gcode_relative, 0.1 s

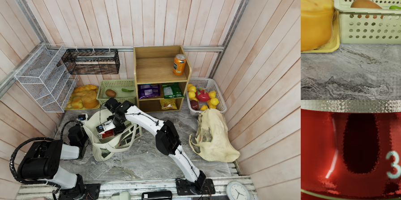R 296 149 119, -3 45 -89, 84 49 22, 66. L 379 301 86, 96 -9 -28, -7 -99 8, 93. Camera -119 -55 879, 64 -3 -77, -4 -100 0

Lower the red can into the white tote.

T1 G91 G1 X-0.9 Y0.1 Z-6.7 A-0.2 B0.3 C-0.2 S54.4
